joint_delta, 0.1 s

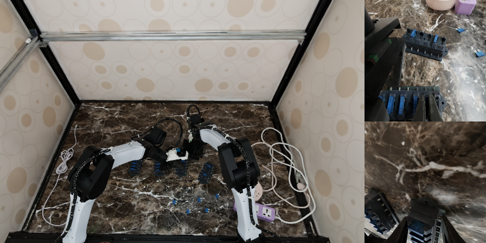R joints 21 125 91 -48 -23 32, 390 -92 29, -2 41 -91, -19 -90 -40, 44. L joints -34 129 86 -22 46 55, 337 -71 45, -15 -76 -63, -98 18 1, 4. Camera -100 -74 929, 62 -1 -79, -2 -100 -1

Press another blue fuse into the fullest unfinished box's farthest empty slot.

R500502501493504501494 L499502503494497501515
